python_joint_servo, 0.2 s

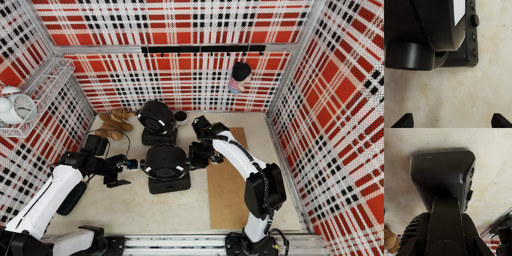R joints 29 101 88 -66 -24 116, 291 -68 170, -4 45 -89, -100 -8 0, 53. L joints -9 69 59 -62 26 74, 239 194 181, 22 -47 -86, -98 -9 -20, 70. Camera -109 -80 902, 63 1 -77, 0 -100 -1
right.servo_j([0.509, 1.764, 1.543, -1.149, -0.425, 2.033])
right.gripper.move(0.053)
left.servo_j([-0.153, 1.200, 1.036, -1.079, 0.449, 1.298])
left.gripper.move(0.070)

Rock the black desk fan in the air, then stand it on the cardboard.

left.servo_j([0.091, 1.481, 1.204, -1.348, 0.925, 1.721])
left.gripper.move(0.075)
